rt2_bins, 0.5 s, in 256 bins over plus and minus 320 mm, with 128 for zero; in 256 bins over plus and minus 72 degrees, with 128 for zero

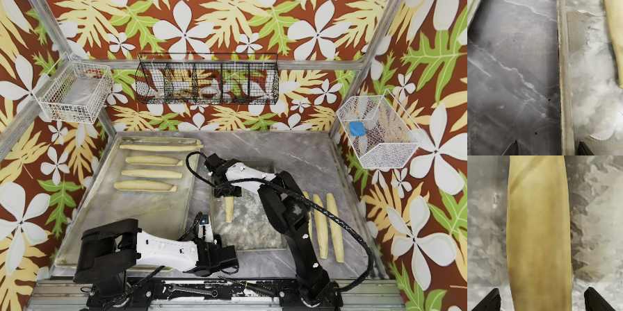R 366 -37 27, 24 -3 -97, 3 -100 4, 61. L 182 36 30, 72 6 -70, 9 -100 1, 46. Camera -118 -57 881, 63 0 -78, 0 -100 0

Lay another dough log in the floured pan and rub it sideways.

0 118 105 161 131 119 124 112 128 128 145 128 128 128 102
